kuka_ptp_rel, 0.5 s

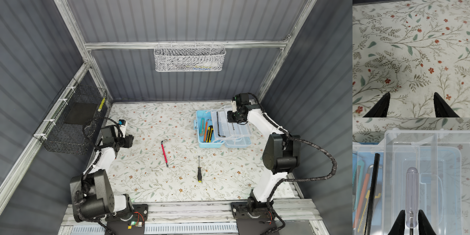R joints 2 107 87 -40 2 4, 468 -287 135, 50 0 -87, -2 -100 -1, 15. L joints 14 78 43 -10 17 15, 367 346 111, 71 -12 -69, -15 -99 2, 56. Camera -122 54 884, 63 0 -77, -2 -100 -2

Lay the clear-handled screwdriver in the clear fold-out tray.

R: PTP_REL {A1 -0.16, A2 -0.32, A3 -0.12, A4 0.27, A5 -0.32, A6 -0.17}
R: GRIP(28.0)
L: PTP_REL {A1 -1.49, A2 0.83, A3 0.07, A4 0.94, A5 1.27, A6 0.57}
L: GRIP(61.3)
